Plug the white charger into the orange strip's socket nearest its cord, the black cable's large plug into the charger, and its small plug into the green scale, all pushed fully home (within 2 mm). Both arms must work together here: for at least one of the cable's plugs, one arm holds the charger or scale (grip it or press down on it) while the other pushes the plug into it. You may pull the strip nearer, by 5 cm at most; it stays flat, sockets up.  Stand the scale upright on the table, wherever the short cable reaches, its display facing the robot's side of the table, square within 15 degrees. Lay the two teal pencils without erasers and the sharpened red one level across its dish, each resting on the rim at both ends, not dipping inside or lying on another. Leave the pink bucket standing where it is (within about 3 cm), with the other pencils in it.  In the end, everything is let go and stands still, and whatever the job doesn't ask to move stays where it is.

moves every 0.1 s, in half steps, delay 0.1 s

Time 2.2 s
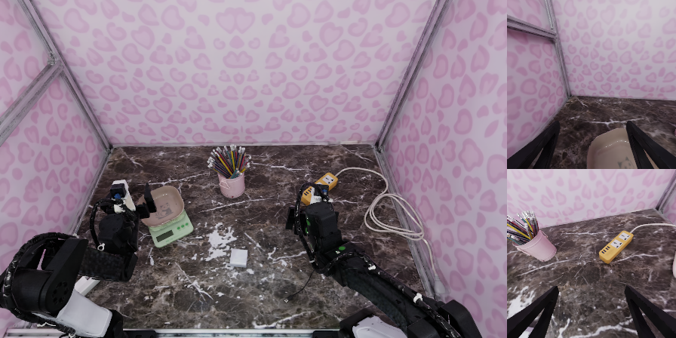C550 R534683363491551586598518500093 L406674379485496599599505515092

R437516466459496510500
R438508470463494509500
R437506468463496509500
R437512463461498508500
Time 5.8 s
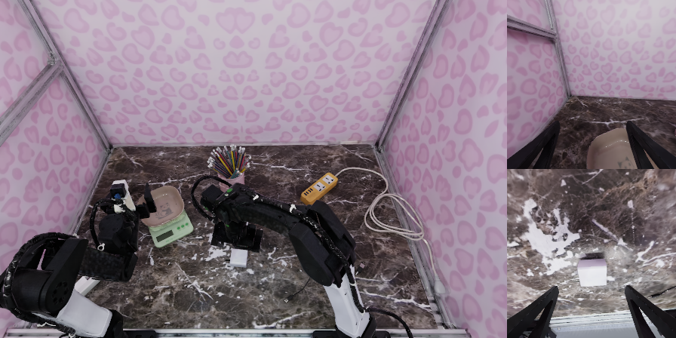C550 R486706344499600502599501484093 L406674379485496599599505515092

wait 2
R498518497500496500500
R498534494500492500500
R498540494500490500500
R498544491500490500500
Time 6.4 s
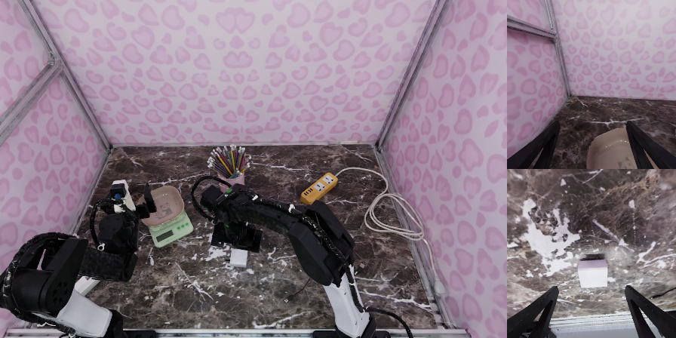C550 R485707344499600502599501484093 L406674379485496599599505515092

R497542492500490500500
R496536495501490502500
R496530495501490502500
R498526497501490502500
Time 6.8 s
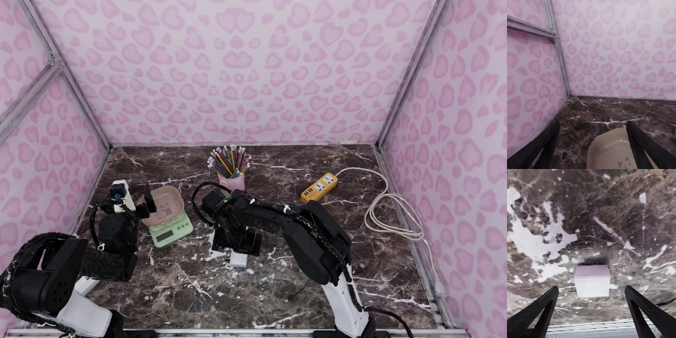C550 R485712344500600502599500486093 L406674379485496599599505515092

R498526497501490502500
R499528496501490502500
R501532494500492500500
R499526496500492500500
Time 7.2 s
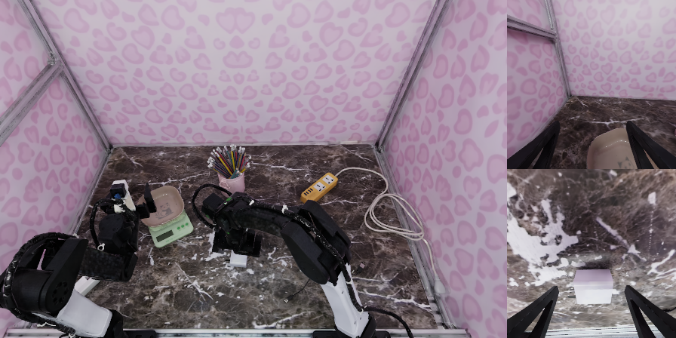C550 R485715344499600502599501488093 L406674379485496599599505515092

R499520496500494500500
R499514496501494502500
R501512494500494500500
R502510493500494500500
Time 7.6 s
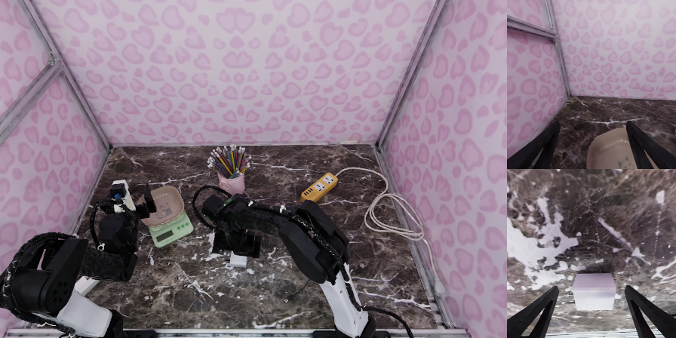C550 R485716344499600502599501489093 L406674379485496599599505515092

R502510493500494500500
R501508494
R500504497
hold
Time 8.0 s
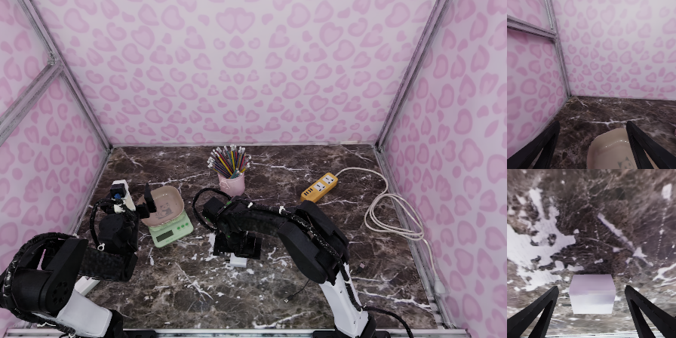C550 R485718343500600502600501491093 L406674379485496599599505515092

hold
hold
hold
hold
R500498500500500500460
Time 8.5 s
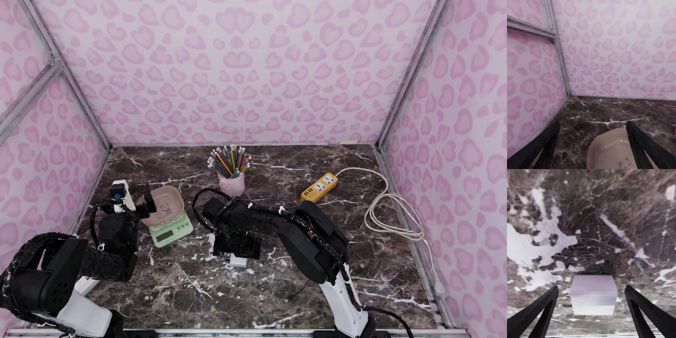C550 R485718343499600502600501491093 L406674379485496599599505515092

R500498500500500500460
R500498500500500500460
R500498500500500500460
R500498500500500500460
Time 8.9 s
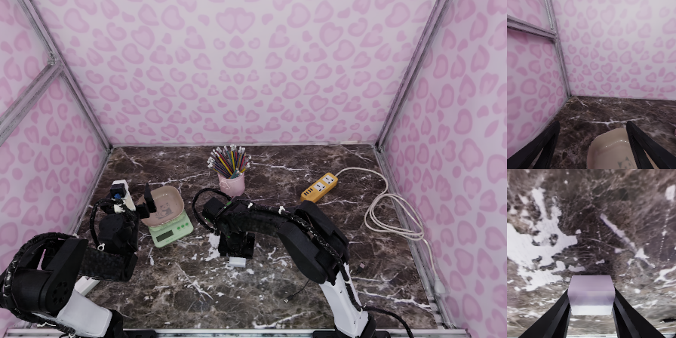C550 R485718343499600502600501491050 L406674379485496599599505515092

R500498500500500500460
R500498500500500500460
R500498500500472500490
R500498500502444499490
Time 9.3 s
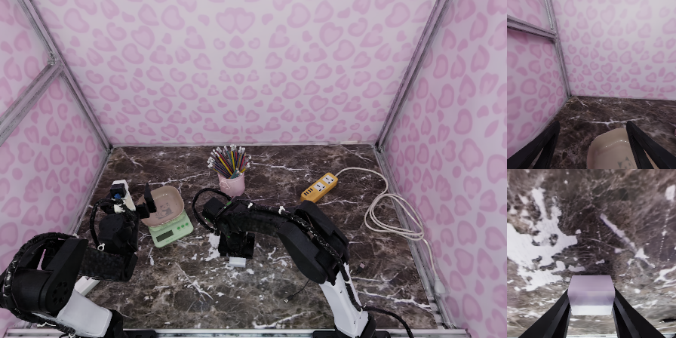C550 R485718343499600502600501493050 L406674379485496599599505515092

R500498500502422499490
R500498500502410499490
R501498502502432499490
R500498500502456499490
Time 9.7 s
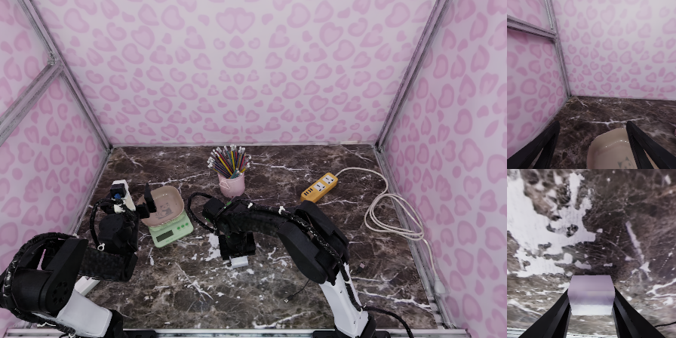C550 R485718342498600502597501525050 L406674379485496599599505515092

R501498502502476499540
R501498502500488500540
R501498502500494500537
R501498502500496500506
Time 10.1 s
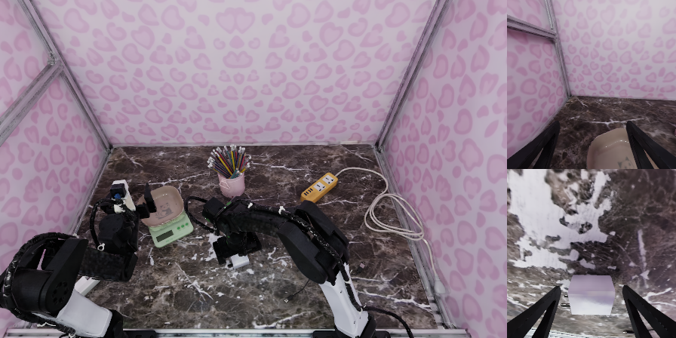C550 R484718342498600502592501538088 L406674379485496599599505515092

hold
hold
hold
hold
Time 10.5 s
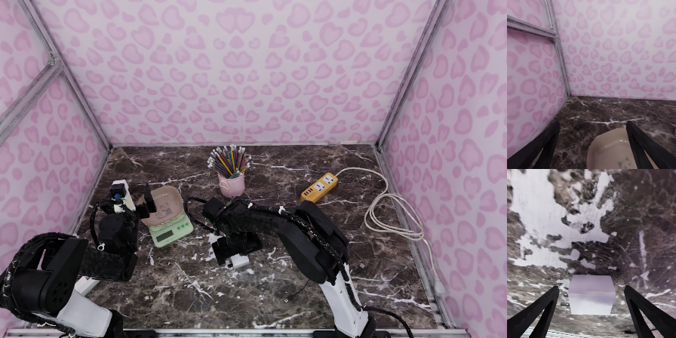C550 R484718342498600502592501540091 L406674379485496599599505515092

R499498496
R498498488
R497498487
R498498488500546500500
R498496491501592502500
R499496496500630503500
R500496497500650503500
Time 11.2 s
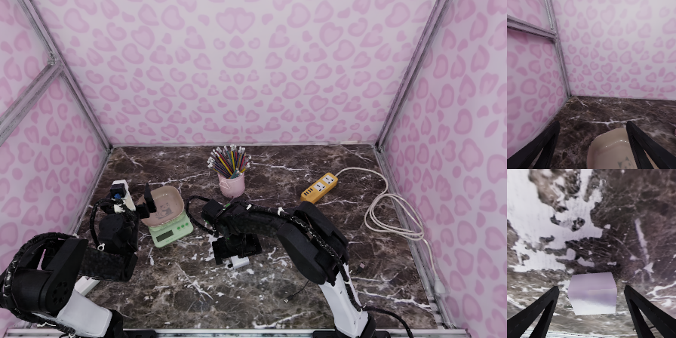C550 R485719341499600501598501520091 L406674379485496599599505515092

R497492500500660503500
R497492500500664503500
R497492500501666504500
R497492500500668503500
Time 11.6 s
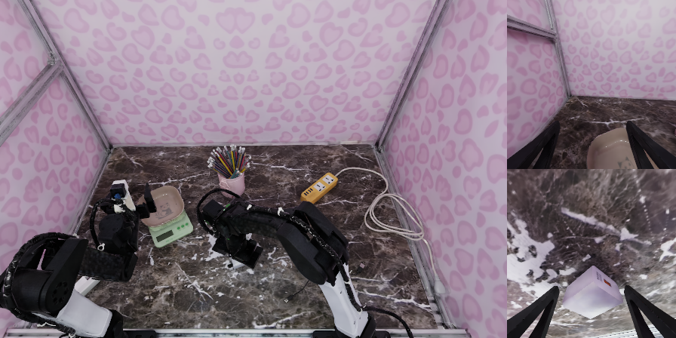C550 R486719342501600501586499449091 L406674379485496599599505515092

R498494501491624515500
R498496501486578527500
R498496501483542539500
R493488511483524546500
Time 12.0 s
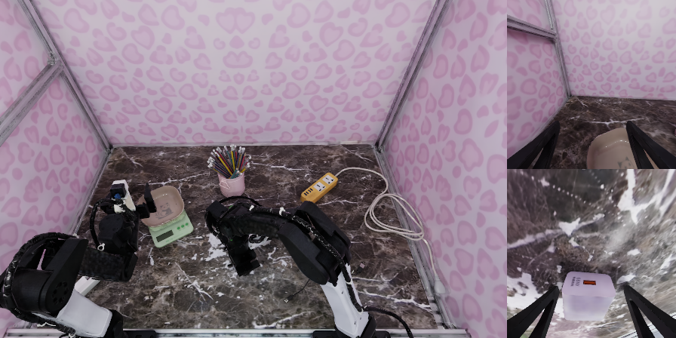C550 R488720340497600496547498412091 L406674379485496599599505515092

R489490512483514549500
R483490508483506552500
R482490504488502540500
R483492501496500527500
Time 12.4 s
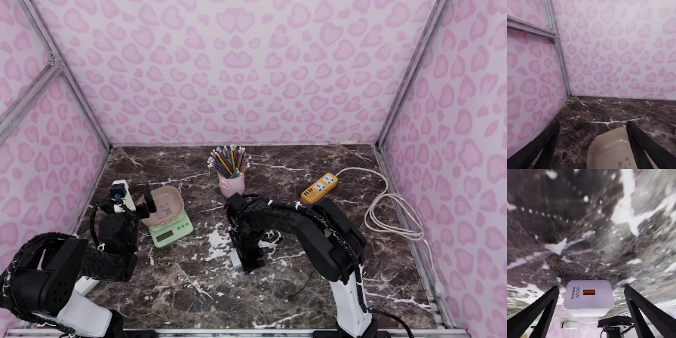C550 R489720341476596488538498408091 L406674379485496599599505515092

R483492501500498516500
R488492502502498509500
R493492501501498507500
R493492501
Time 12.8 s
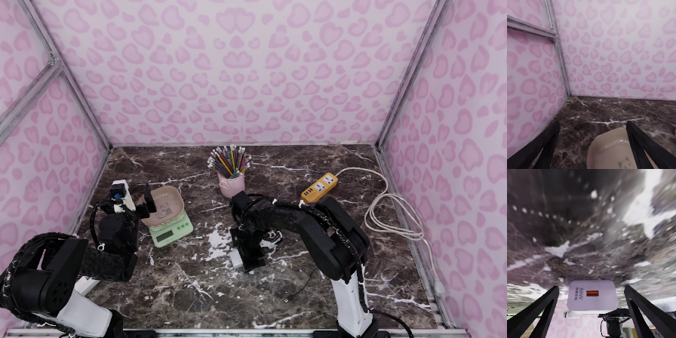C550 R488720342469594486539499408091 L406674379485496599599505515092

R496494501
R497494500
R498494501
R498494501
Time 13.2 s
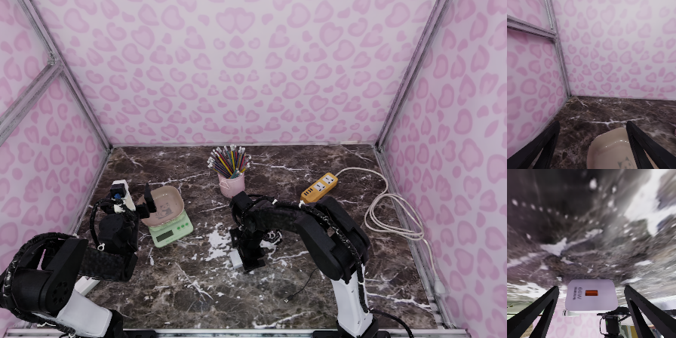C550 R488720341468594485539499408091 L406674379485496599599505515092

R498496501
hold
hold
hold
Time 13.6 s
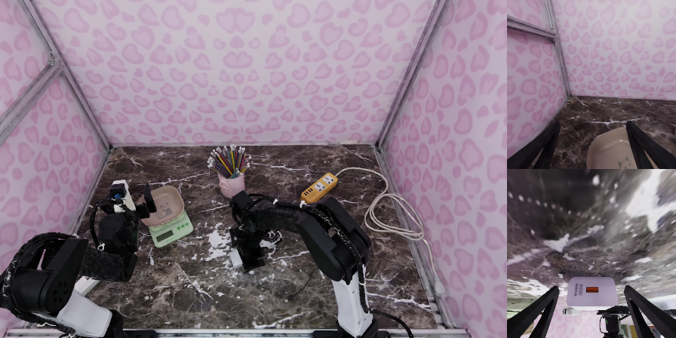C550 R488719342467594486539500408091 L406674379485496599599505515092

R500500500502502499460
R500500500502502499460
R501500502502502499460
R501500502502502499460
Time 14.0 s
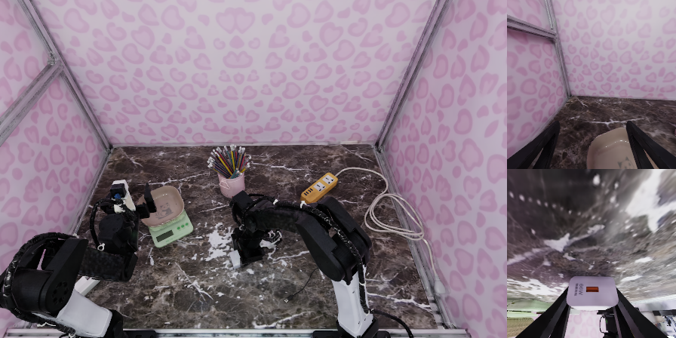C550 R488719342467593486539500408052 L406674379485496599599505515092

R501502502499502498460
R501500502499502498460
R501500502499502498460
R500460503515496493490
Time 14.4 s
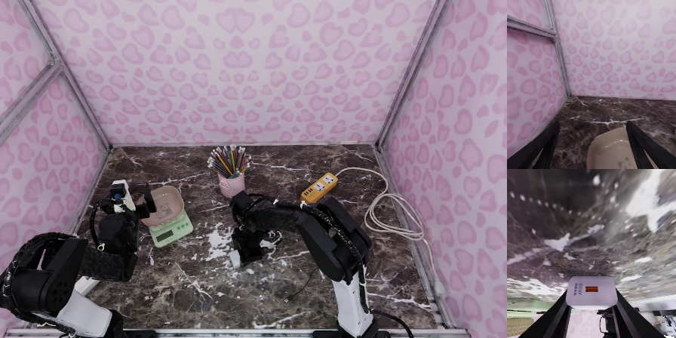C550 R488719342467593486539500408050 L406674379485496599599505515092

R498420504530490489490
R506394511542486482490
R512384521548486480490
R536410543547490476490
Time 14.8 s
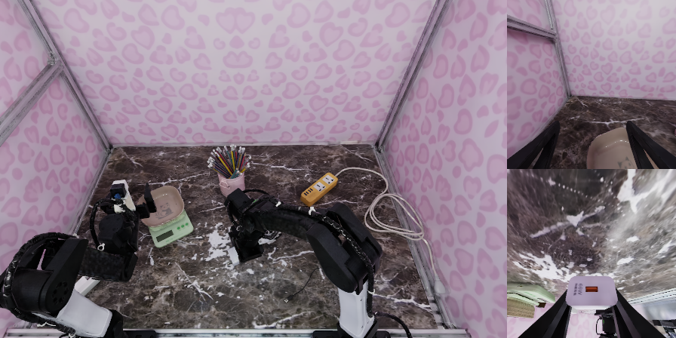C550 R487709342471596498543511410050 L406674379485496599599505515092

R559440552542492469490
R560468547532494470490
R562472553530492471490
R565466566531492475490
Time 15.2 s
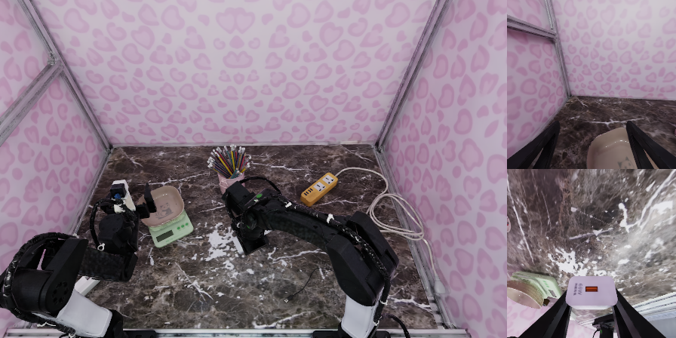C550 R494699347484597516549522415050 L406674379485496599599505515092

R571458577534492475490
R553462560528492480490
R548466561527492479490
R551468567528490478490
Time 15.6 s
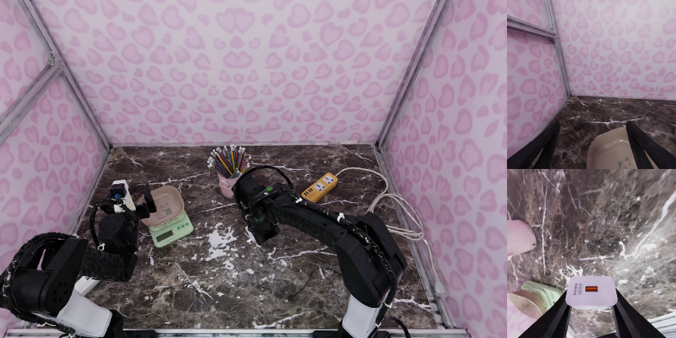C550 R503696355492596527551527419050 L406674379485496599599505515092

R559466578531490475490
R549468568528492480490
R551470567528492478490
R556476568530492474490
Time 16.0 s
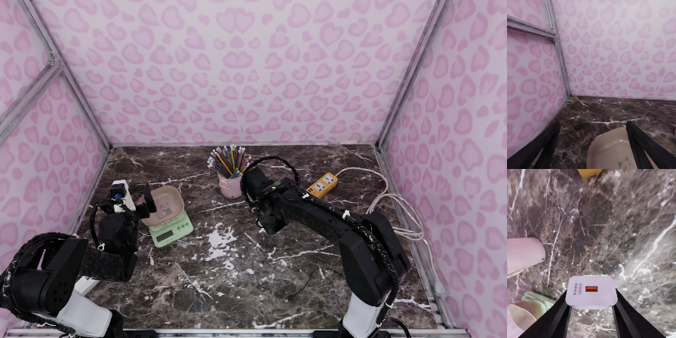C550 R511694362501594535556528423050 L406674379485496599599505515092

R560482570529492472490
R570490575530494464490
R571496577530494458490
R553498563527494463490
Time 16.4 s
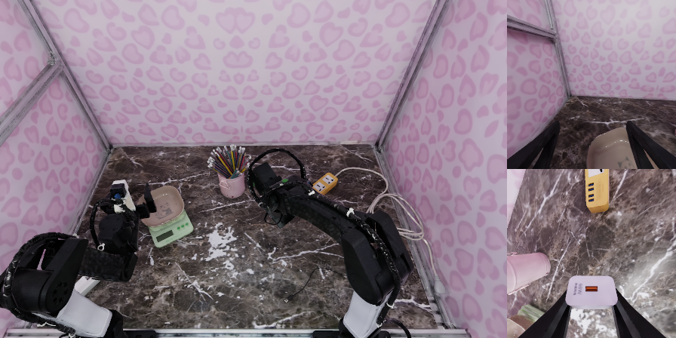C550 R520692371513588547563529428050 L406674379485496599599505515092

R556498568527496460490
R563498573528500455490
R553500563523500461490
R558502566522504457490
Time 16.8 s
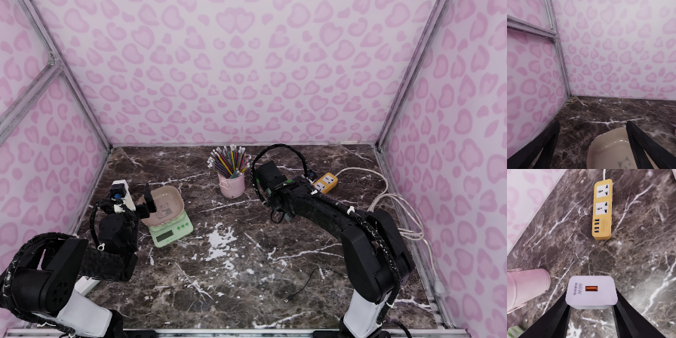C550 R527691378523580556568528432050 L406674379485496599599505515092

R562502568524504453490
R571500579526508446490
R575500578526512443490
R554496562521510455490
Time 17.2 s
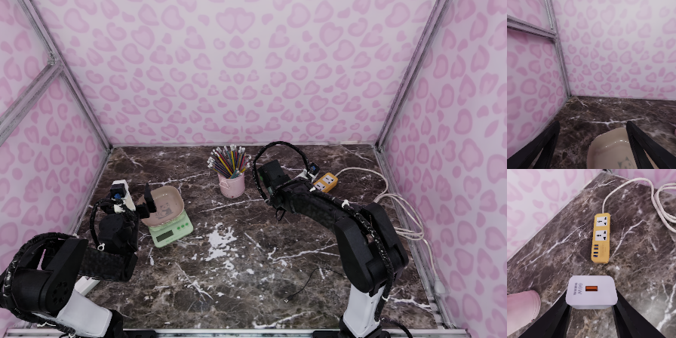C550 R535691386539568562571521433050 L406674379485496599599505515092

R548492557518510458490
R542488553517512461490
R542488553517512461490
R534488547516512469490
